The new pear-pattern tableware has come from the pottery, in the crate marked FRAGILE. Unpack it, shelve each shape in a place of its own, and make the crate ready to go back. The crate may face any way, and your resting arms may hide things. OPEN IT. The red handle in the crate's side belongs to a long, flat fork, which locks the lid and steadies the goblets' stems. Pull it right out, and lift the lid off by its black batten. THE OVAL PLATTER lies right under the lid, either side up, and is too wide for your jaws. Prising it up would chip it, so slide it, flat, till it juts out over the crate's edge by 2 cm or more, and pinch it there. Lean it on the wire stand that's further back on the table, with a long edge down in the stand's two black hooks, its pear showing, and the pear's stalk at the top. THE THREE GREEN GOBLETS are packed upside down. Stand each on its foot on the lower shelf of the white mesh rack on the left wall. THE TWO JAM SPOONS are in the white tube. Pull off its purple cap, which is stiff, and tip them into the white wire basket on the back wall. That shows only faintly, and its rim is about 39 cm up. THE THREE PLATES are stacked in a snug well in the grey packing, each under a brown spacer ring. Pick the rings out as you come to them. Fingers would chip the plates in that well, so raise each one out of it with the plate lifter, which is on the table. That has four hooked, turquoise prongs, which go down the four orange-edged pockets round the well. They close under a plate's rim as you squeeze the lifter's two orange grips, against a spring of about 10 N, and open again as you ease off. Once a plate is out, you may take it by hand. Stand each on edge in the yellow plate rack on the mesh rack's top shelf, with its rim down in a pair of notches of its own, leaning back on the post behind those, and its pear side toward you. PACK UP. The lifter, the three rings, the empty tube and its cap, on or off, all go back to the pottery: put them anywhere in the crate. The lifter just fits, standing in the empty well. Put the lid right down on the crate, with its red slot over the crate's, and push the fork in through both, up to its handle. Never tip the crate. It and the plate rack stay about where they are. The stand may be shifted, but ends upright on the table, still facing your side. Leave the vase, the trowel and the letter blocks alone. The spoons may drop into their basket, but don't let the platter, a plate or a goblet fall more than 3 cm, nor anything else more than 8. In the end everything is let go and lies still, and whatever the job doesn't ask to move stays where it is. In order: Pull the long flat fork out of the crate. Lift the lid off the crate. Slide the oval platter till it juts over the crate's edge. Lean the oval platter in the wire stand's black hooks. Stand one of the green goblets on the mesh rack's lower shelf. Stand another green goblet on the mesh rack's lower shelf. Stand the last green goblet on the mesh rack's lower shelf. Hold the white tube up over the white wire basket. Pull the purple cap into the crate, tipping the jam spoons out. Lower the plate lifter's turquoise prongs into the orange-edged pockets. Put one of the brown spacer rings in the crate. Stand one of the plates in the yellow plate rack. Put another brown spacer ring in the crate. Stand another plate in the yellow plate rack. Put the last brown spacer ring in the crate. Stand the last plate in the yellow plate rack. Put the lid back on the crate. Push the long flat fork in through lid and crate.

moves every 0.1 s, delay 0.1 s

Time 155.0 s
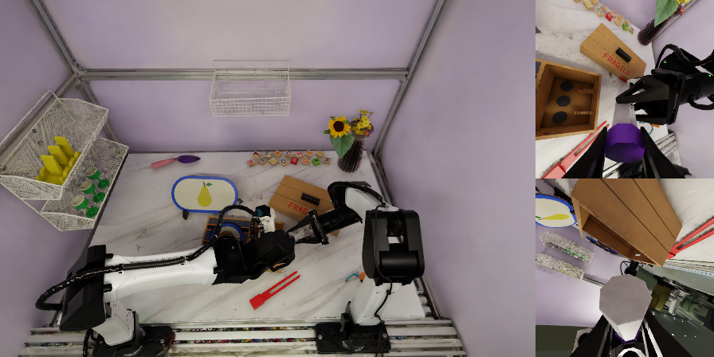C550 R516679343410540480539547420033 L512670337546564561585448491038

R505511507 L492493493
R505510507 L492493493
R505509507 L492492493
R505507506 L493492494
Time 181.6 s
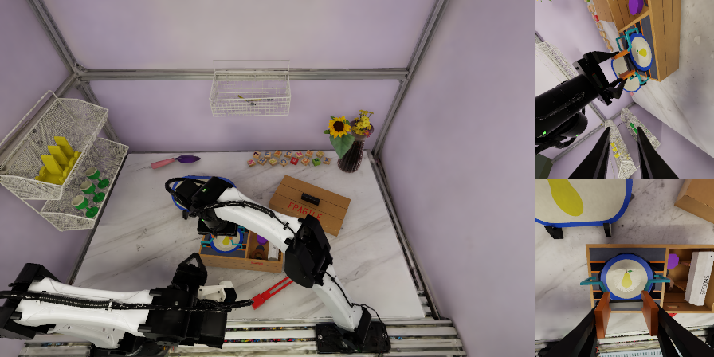C550 R465682352501597525600501492062 L453660320496545589458580458030

R505499507504503499500 L496494503504500500500
R505499506504503499500 L498497502
R506499506504503499500
R505499505503503499500
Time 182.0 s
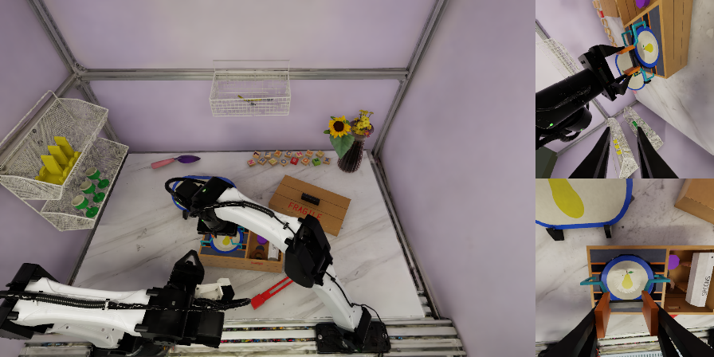C550 R465682352501596527600501491062 L452658320496541591458582461030

R504497504502502500500
R502496503
R501496501
hold
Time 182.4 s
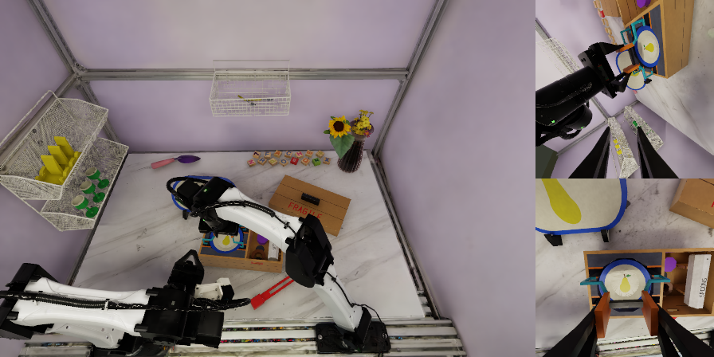C550 R466682354502596529599501489062 L452657320496541591458582462030

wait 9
R500502502
R500503505
R500503505
R500503504
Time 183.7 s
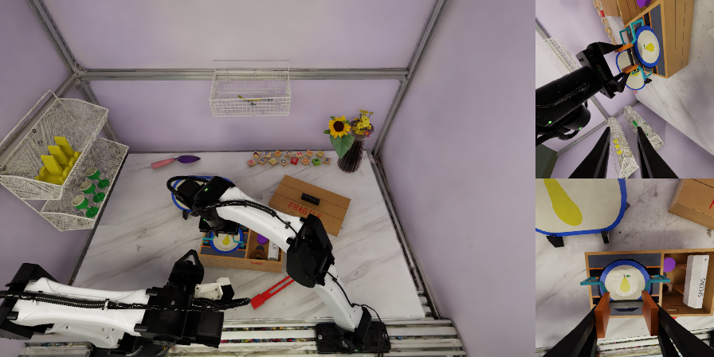C550 R466681354502596529599501489062 L452657321496541591459582461030

R499502503
R499502502
R498502501
R499503501
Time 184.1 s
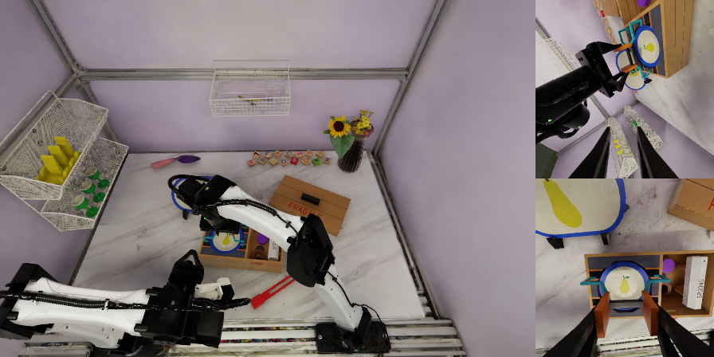C550 R466681355502596529599501489062 L452657321496541591458582461030

R499503500
R499504500
R498507501500501500500
R497511501
R497513501
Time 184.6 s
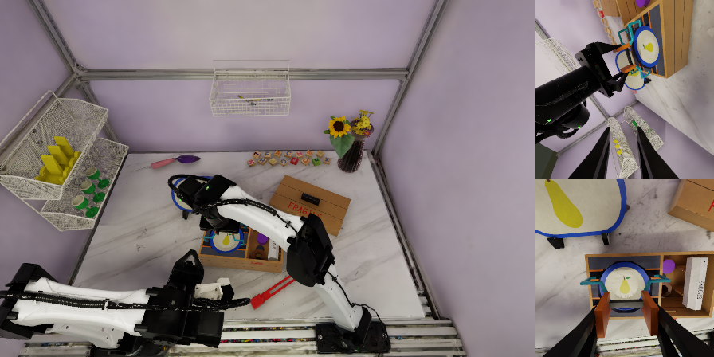C550 R466681355502596529599502489062 L452658320496541591458582461030

R498516501
R499519500
R499520500500501500500
R500520499
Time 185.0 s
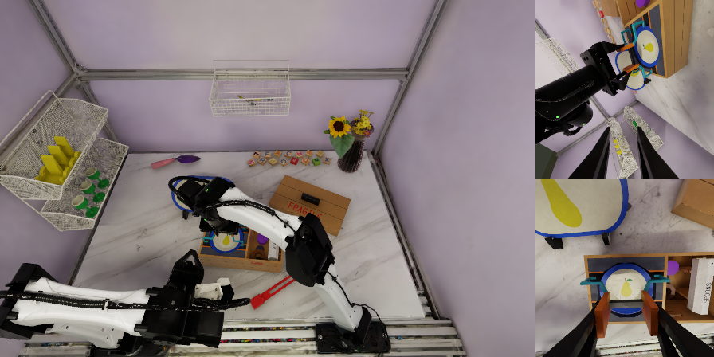C550 R466684355502596529599502489062 L452658320496541591458582461030

R501519498500501499500
R500511499
R499504500
R500503499
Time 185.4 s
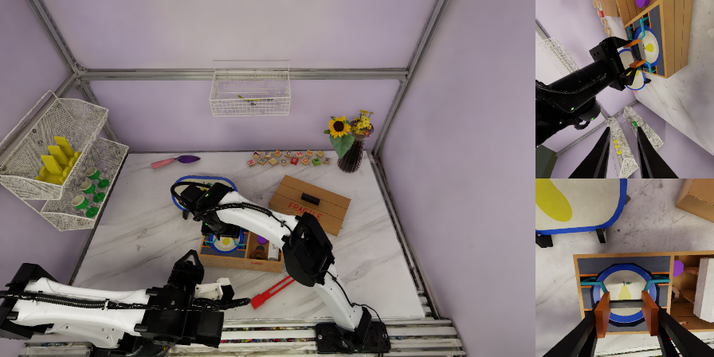C550 R466689355503596529599500489062 L452658320496541591458582461030

R501503499
R501503498
R502503498
R501502498
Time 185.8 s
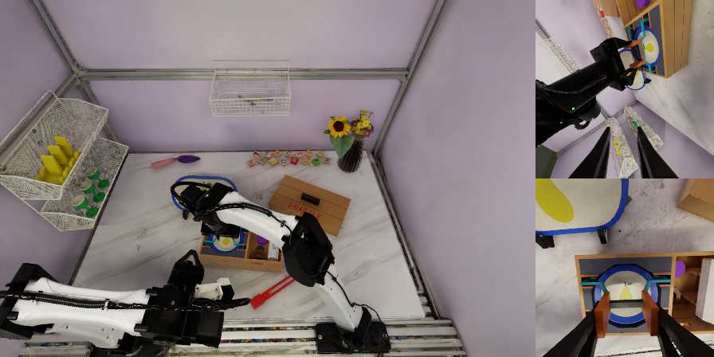C550 R466689355503596529599501489062 L452658320496541591458582461030

hold
R500498500
R500497501
R501498501
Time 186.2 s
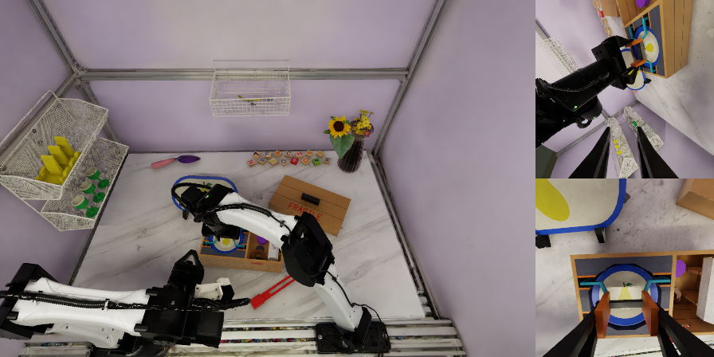C550 R466690355503596529599500488062 L452658320496541591458582461030

R501497501
R501497500
R500497500500499500472
R501497500500500500472
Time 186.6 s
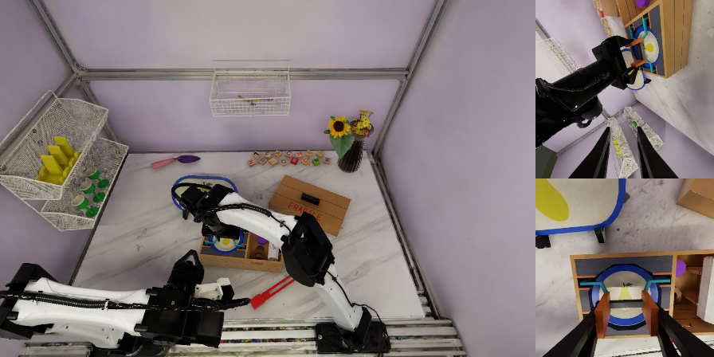C550 R466690355503596529599500488056 L452658320496541591458582461030

R501497500500500500484
R500497500
R500497500
R500497500
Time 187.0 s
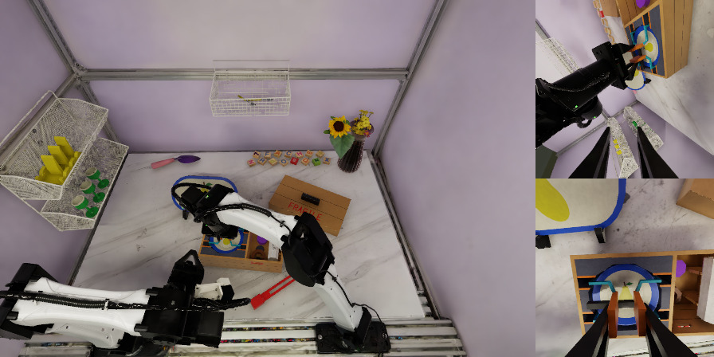C550 R466690355503596529599500488038 L452658320496541591458582461030

R499497501501499501506
R499497501
R503488498499499499500
R508479495498500496500
R506472495498499497500
R505473496497499497500
R494474499498497503500
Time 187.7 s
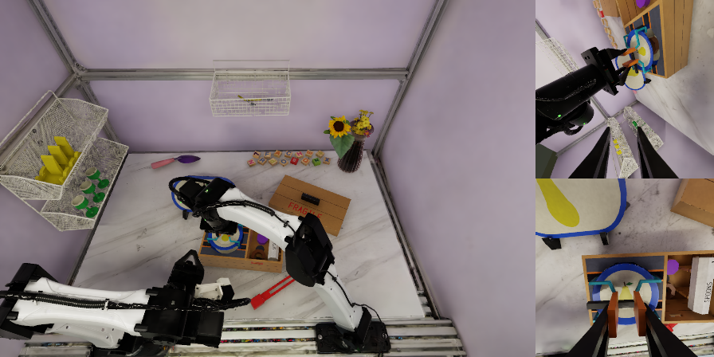C550 R466682355502596529599502488038 L452658320496541591458582461030

R483472502499495509500
R479465502499492519500 L515500525500496500500
R479457501500489526500 L529499550500492500500
R490450501501490528500 L528499545500493499500
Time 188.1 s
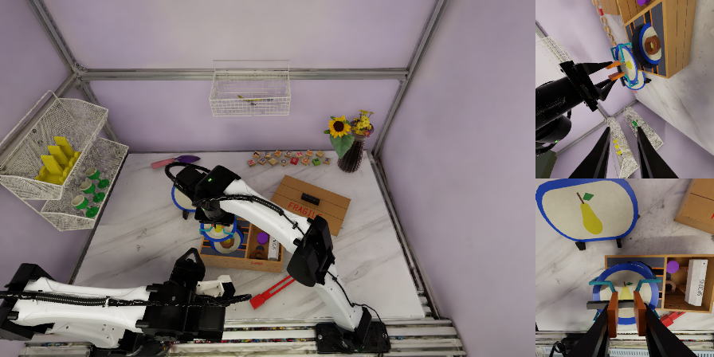C550 R463670356490595531599513492038 L452657324492542591461582459030

R496437504504492530500 L527500524
R493452504504494523500 L520502504501505502500
R489474503503495515500 L512501500501504502500
R485498502500495507500 L509501500501503501500
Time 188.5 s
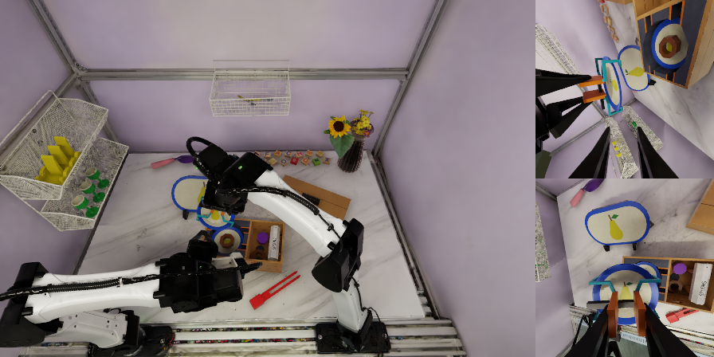C550 R466653356467588533593536496038 L457657334487542590464582456030

R485509501499496503500 L508502499
R486507502499496503500 L506502499
R487507502499497503500 L503502499
R488507502499497503500
